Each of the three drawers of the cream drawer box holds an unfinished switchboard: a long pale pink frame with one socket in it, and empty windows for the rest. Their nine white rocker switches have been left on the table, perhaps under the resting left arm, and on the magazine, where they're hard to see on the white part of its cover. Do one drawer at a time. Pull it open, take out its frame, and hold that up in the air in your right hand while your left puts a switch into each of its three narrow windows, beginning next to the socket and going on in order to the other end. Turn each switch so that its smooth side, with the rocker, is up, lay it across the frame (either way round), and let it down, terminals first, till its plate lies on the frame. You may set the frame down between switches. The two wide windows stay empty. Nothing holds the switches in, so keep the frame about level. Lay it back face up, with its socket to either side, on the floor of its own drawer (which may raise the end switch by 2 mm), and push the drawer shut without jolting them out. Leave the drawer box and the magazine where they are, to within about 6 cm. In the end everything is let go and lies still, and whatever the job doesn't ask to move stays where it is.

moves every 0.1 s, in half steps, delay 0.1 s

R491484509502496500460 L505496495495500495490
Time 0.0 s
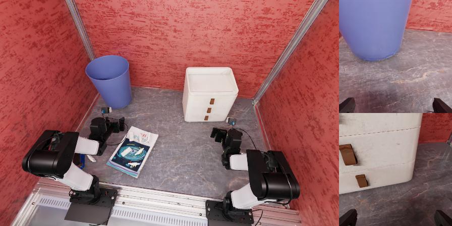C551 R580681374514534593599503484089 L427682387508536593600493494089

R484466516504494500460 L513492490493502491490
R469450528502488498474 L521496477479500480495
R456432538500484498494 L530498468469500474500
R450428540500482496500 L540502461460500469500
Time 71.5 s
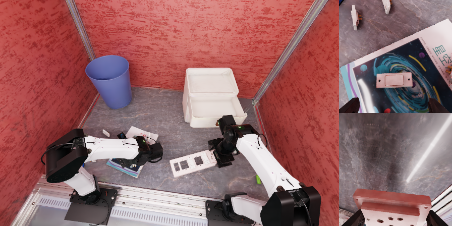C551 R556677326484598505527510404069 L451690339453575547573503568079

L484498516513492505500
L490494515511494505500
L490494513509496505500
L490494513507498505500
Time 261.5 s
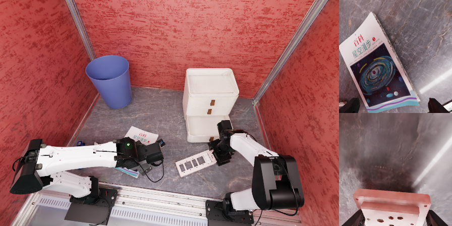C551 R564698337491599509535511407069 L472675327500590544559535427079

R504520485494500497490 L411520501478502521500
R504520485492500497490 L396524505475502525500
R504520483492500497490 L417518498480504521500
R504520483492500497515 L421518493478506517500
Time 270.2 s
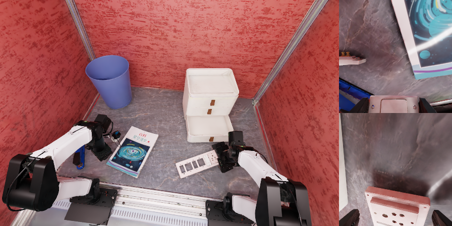C551 R567699336481593532531537412083 L421691334483598505574516434056

R485520494495498505500 L557472489521496493490
R487520493497498504500 L555472491519498492490
R487522493495496505500 L561472491519504490490
R487524492495496505500 L572466493523512489490
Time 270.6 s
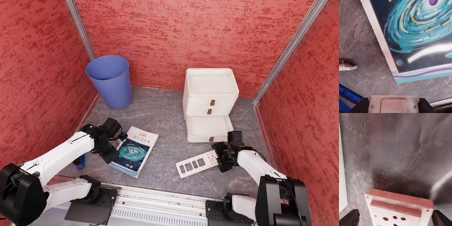C551 R566700337481593532531537412083 L432688332488598514572519433056

R487520492495496505500 L578458497528514484490
R487516492497498504500 L579456501528514483490
R487516492497498504500 L567456508526510485490
R487516490497496504500 L574452513528510481490
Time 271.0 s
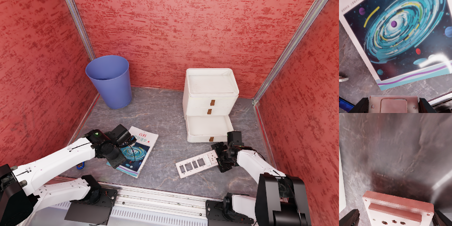C551 R566701337481593532531537412083 L444685328496597523564520426056

R489514489495496505500 L581448518529512476490
R489512491495498505500 L579450519529512476490
R491506495 L587444520531512472490
R496504497 L593440521532512468490
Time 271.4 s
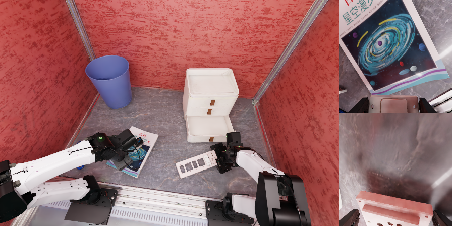C551 R565702336480593531531536412083 L453681327504595529559521422056

R498504496 L593438521530512466490
R500504496498500500470 L597436521528510462490
R500504496498500500470 L601432520527510460490
R500500498500500500483 L599434518525510461490
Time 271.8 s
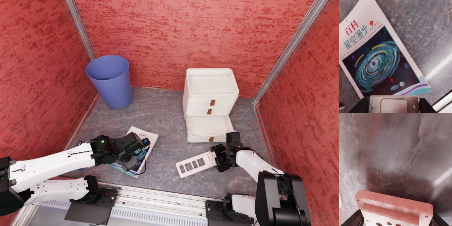C551 R565703336479593530531536412070 L465677327518591536555521419056

R502502498500500498484 L603432516523510459490
R502502498500500498484 L606428513523512457490
L602428512521512457490
L608422511519514455490
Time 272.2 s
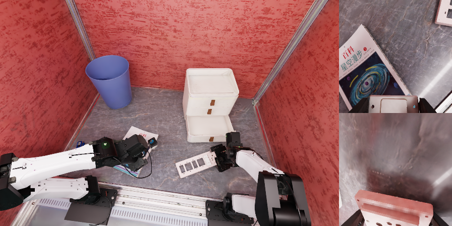C551 R565703336479593531531536412070 L476673326532586540552519417056

L610420507516514452490
L611418503514516452490
R500488500 L614418496512520450490
R500474502502500500490 L618416494508522451490
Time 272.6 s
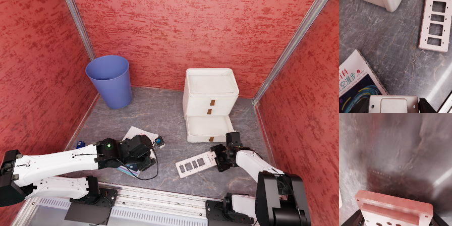C551 R565703336479593531531536412070 L488668326546579540549514414056

R501466506 L612418493506522453490
R500446502498500500490 L614420492507524457490
R500428502496500500490 L618422492507524457490
R501416508494502499490 L616432492506524463490
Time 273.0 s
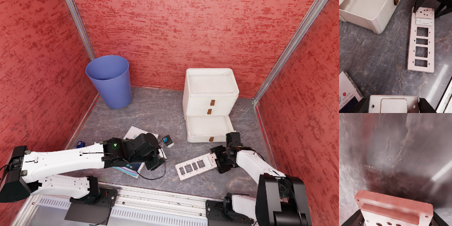C551 R564700334478594526531532410070 L500665325559574534543507410056

R502420502492502499490 L612442493504522467490
R502434496490502499490 L604448495503520471490
R503444492488504499490 L600452498503516475490
R502450496490504499490 L599452502505514475490
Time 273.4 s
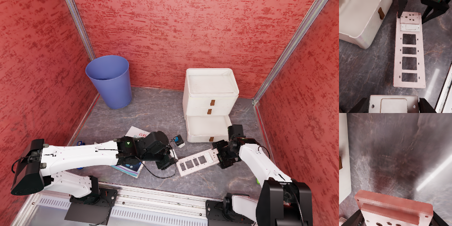C551 R564691334479595522531528409070 L512666325564572526537501407056

R502450502494504499490 L599454506507512475490
R502452504496504500490 L595458507509510475490
R502456504494504501490 L592462509509510477490
R502456504494502501490 L583464506509508477490
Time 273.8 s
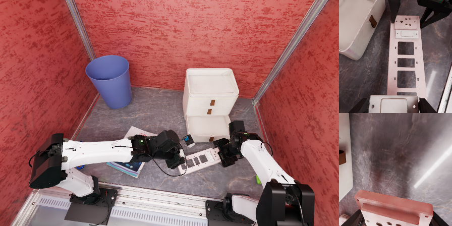C551 R564685333479596518530524408070 L522668326566571523534499406056

R503456506494502499490 L577464507509506477490
R503464508 L567462504509506477490
R503472506 L563462504509506477490
R503480506 L553456504510506479490
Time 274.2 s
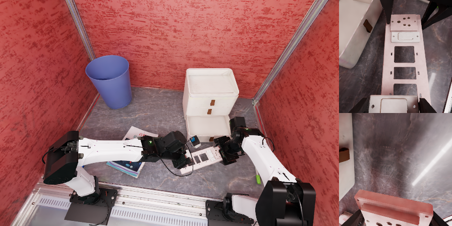C551 R564682333479597515530521407070 L528671327567571523533499406056

R503482508 L551456502510504479490
R503480512 L551456502510504479490
R504480514 L551458502510504479490
R501482512 L549462504510504481490
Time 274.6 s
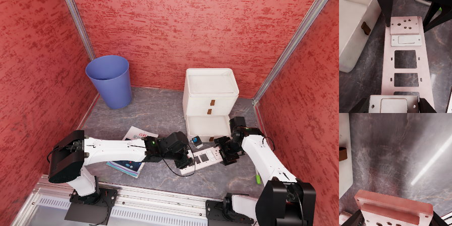C551 R564681333479597514530520407070 L530673327568570522533499406056

R503490508 L549462504510504481490
R502496502 L549460504510504481490
L547458502510504481490
L540454501510504481490
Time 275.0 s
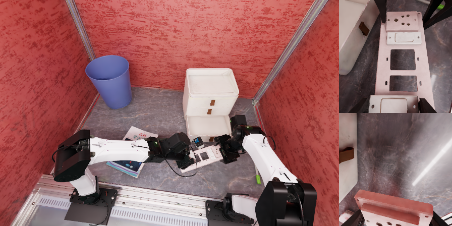C551 R564680334480597515530521407070 L532675327567570522533499406056

L538450501510504481490
L536450502510504481490
L536450502510502481490
L536450500510504481490
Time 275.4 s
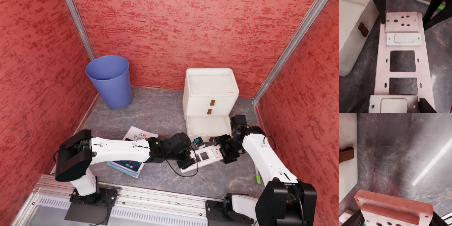C551 R564680334480597515530521407070 L533674327568569523532499405056

L530456500508502483490
L522468501507502487490
L510484503503500494490
L502496502
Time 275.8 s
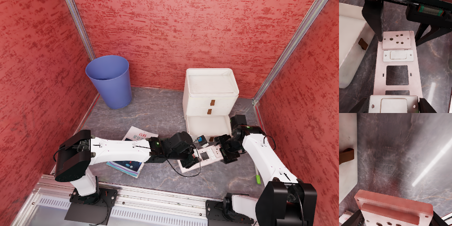C551 R565680334480597515530521407070 L537669327574563523531499405056

hold
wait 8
L500510498
L502518496498498498490
L505528493498498496490
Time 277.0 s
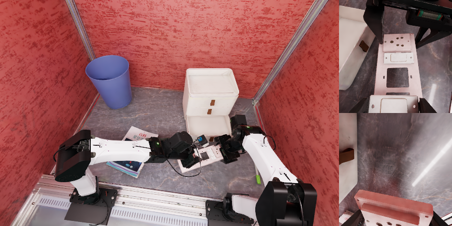C551 R565680334480597515530521407070 L538669327574563524531500405056

L505534493497498494490
L501536494496496497490
L498528498
L500518500
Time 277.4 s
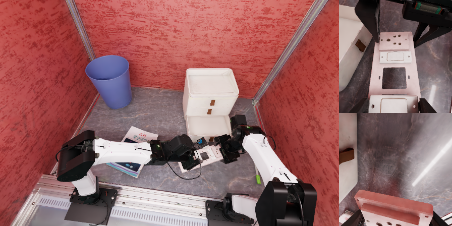C551 R565680334480597515530521407070 L539672326575562524531499405056

L500516502
L498522500
L496528500
L494530499
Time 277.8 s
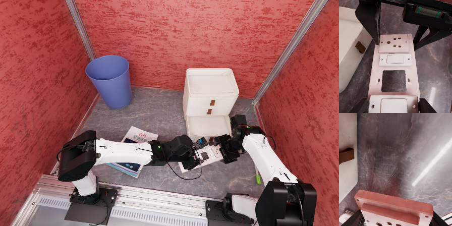C551 R565680334480597515530521407070 L540672327576560524532498405056

L494530499
L494530501
L496530500
L496530500
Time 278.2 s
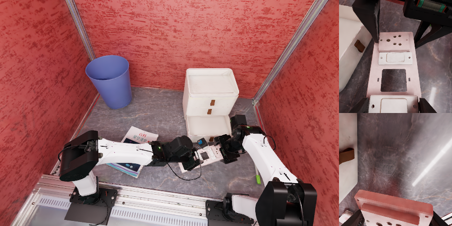C551 R565680334480597515530521407070 L540673327576560524532498405056

L494526499
L492522499
L492520499
L494518499
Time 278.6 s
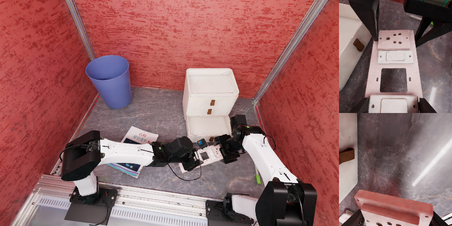C551 R565680334480597515530521407070 L540674327576560524532498405056

L494518499
L494516499
L496512500
L498504500
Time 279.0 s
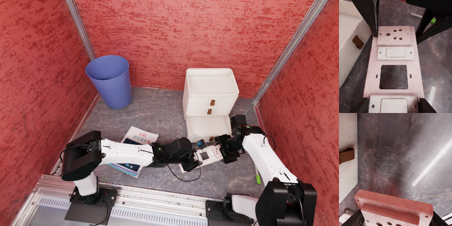C551 R565680334480597515530521407070 L539676326576561524532497405056

hold
hold
L498500500500500500514
L498500500500500500514
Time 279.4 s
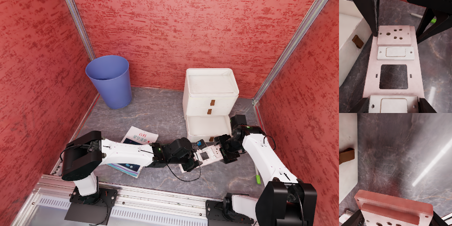C551 R565680334480597515530521407070 L539676326576561524532497405057

L498500500500500500513
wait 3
L492482499502498504500
L483464496505494505500
L457454491504488514510
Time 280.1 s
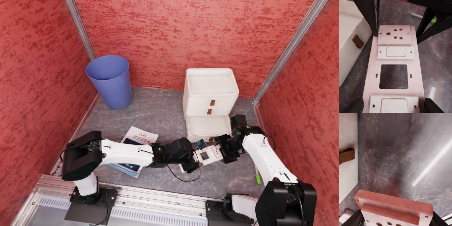C551 R565680334480597516530521407070 L539676327575561525533498406069

L432444486502484520510
L434442490502484518505
L426444491504482518500
L418454492505480522500
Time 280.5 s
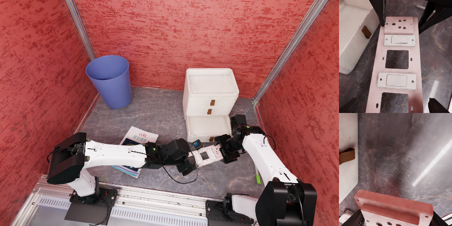C551 R565680334480597516530521407070 L530671324567567531539502408079

L406458487503480524500
L429464492502484518500
L423470495502484518500
L415478496502484520500
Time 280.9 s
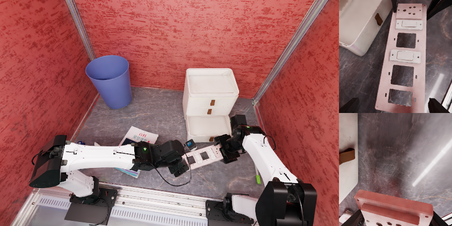C551 R565680334480597516530521407070 L519667322558573536545508411079

L403476494503482524500
L395482499503482524500
L388498507501482528500
L385512514500482530500
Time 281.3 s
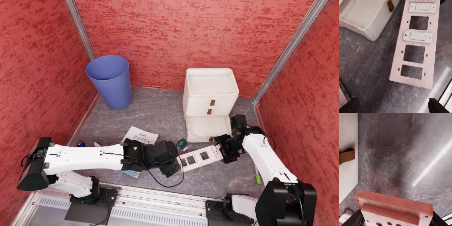C551 R565680334480597516530521407070 L507664321548578540551513415079

L384522520498482531500
L385524528498480531500
L387524532497480529500
L418514522498486520500
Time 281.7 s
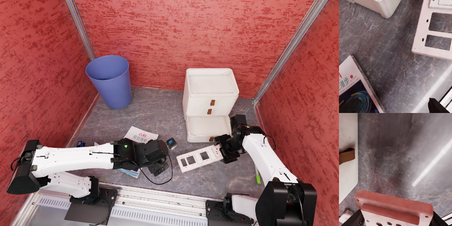C551 R565680334480597516530521407070 L492669325534584542556518419079

L420514520496490521500
L416514520496492521500
L402520524495492523500
L423514513494496519500
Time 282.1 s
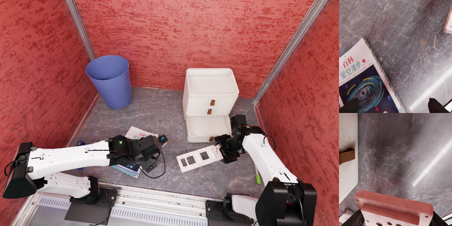C551 R565680334480597516530521407070 L480672329523587543560522423079

L427514509490500519500
L425518509488502520500
L407524515487500522500
L401526514484502520500
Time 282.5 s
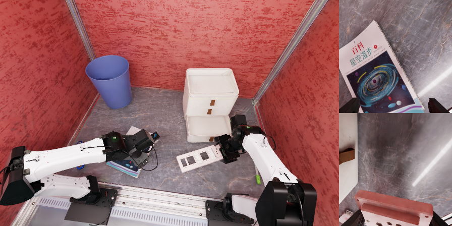C551 R565680334480597515530521407070 L469675333514590541561524425079

L405526511482504518500
L408524509480506517500
L412524507480506515500
L414524504479506513500
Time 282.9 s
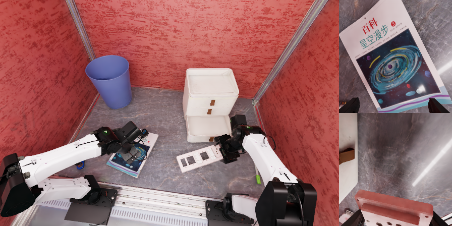C551 R565680334480597515530521407070 L455680338505594534563523426079

L414524504479506511500
L443516497483508506500
L445514499482506504500
L440518501482504502500
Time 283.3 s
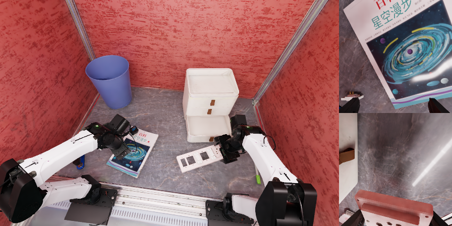C551 R565680334480597515530521407070 L444683341501596528564521426079

L422526505478496505500
L439522499482500504500
L448522500482500500500
L442522505481496496500
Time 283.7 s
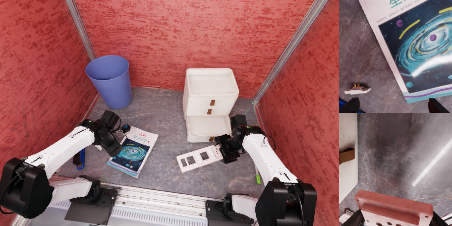C551 R565680334480597515530521407070 L432686344497598521568517429079

L435522510481490494500
L433520514481488494500
L438514518483488492500
L444508523487488493500
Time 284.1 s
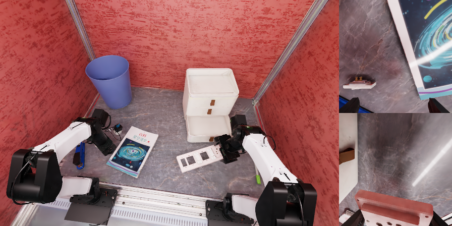C551 R565680334480597515530521407070 L419692346496599509576509436079

L450506522489490493500
L464502516491496493500
L467502514491498493500
L473498511493500493500
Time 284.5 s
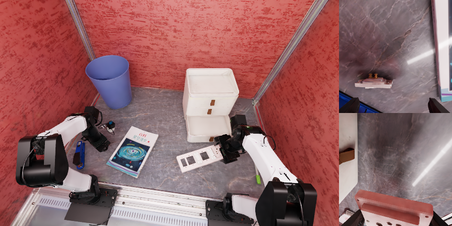C551 R565680334480597515530521407070 L411695349496600504581505441079

L477498509493500493500
L488494503495502495500
L490494503495502495500
L492494503495502495500
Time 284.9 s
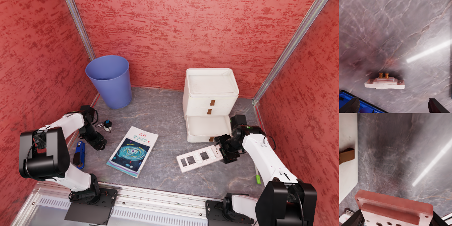C551 R565680334480597515530521407070 L408696351497600503581504442079

L488494503495500493500
L488496501495500493500
L488496501495500493500
L490496503495500493500
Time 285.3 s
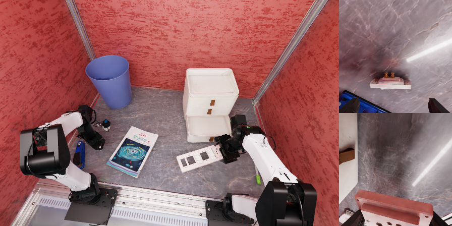C551 R565680334480597515530521407070 L405697352497600501582503443079

L494494503495500495500
L500490502497502494500
L504490498497502494500
L504490498497502494500
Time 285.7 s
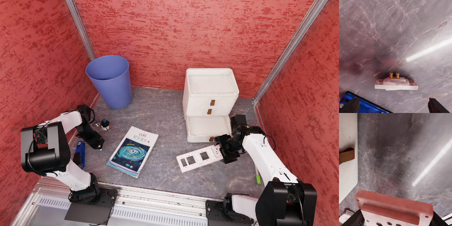C551 R565680334480597515530521407070 L404697352498600500582502443079

L504490498497500494500
L504490498497500494500
L503492496495500495500
L505496491495500495500
